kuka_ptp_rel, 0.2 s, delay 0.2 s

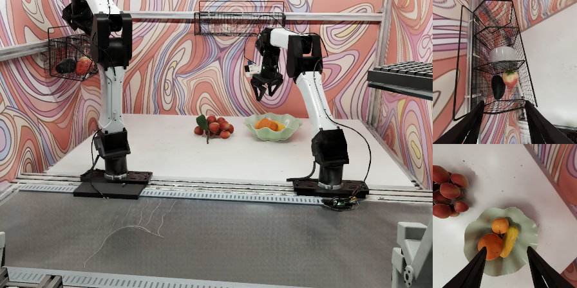R joints 21 134 137 -74 1 -25, 489 -119 157, 30 11 -95, 69 -71 14, 64. L joints 40 78 114 -80 11 54, 254 471 404, 65 31 -69, -12 -86 -50, 64. Camera -1072 -108 503, 94 10 -33, 11 -99 0

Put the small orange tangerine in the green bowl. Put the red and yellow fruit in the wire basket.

R: PTP_REL {A1 0.04, A2 -0.14, A3 -0.21, A4 0.08, A5 0.01, A6 0.03}
R: GRIP(65.2)
L: GRIP(64.4)
